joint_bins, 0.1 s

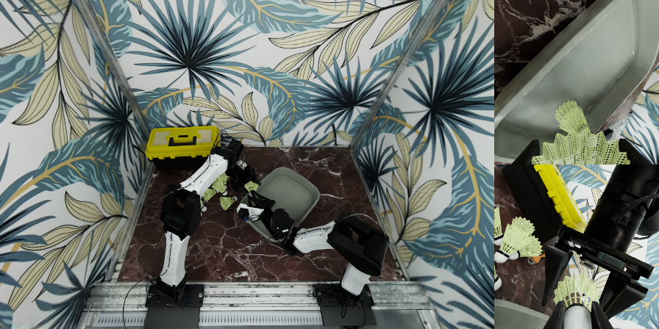R joints 54 103 36 66 22 -59, 323 32 174, 84 53 -2, 30 -44 85, 23. L joints -25 122 109 -63 36 -40, 382 23 143, -8 -61 -79, 22 -78 58, 62. Camera -88 63 897, 62 -2 -79, -1 -100 2

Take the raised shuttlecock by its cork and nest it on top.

128 128 128 129 128 128 48 128 128 128 128 128 128 123
